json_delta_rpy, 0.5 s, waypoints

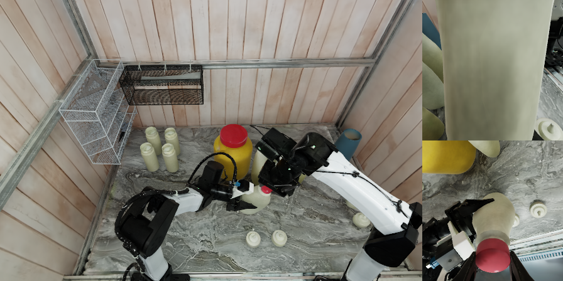R 231 -43 270, 18 20 -96, -45 -86 -26, 37. L 253 -15 139, -9 -96 -27, -99 12 -12, 46. Camera -139 101 911, 66 4 -75, 3 -100 -3

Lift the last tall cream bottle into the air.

{"right": {"position": {"x": -1.8, "y": 1.8, "z": 9.8}, "rotation": {"roll": 1.8, "pitch": -1.2, "yaw": -0.4}, "grip": 0.60}, "left": {"position": {"x": 4.7, "y": 2.0, "z": -9.0}, "rotation": {"roll": 1.3, "pitch": 0.4, "yaw": 1.6}, "grip": 0.00}}
